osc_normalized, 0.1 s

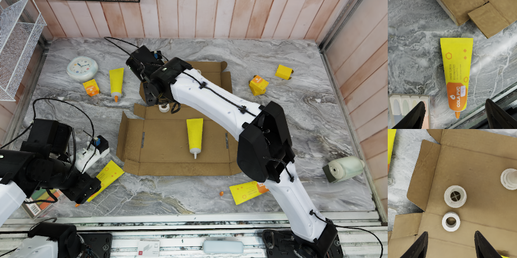R 429 81 89, 48 10 -87, 20 -98 0, 57. L 161 270 81, 17 -11 -98, -63 -78 -2, 74. Camera -5 8 702, 45 -3 -89, -2 -100 3

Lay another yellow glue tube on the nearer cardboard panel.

[0.000, 0.000, 0.000, 0.000, 0.000, 0.000, -0.24, 0.000, 0.000, 0.003, 0.000, 0.000, 0.000, -0.61]
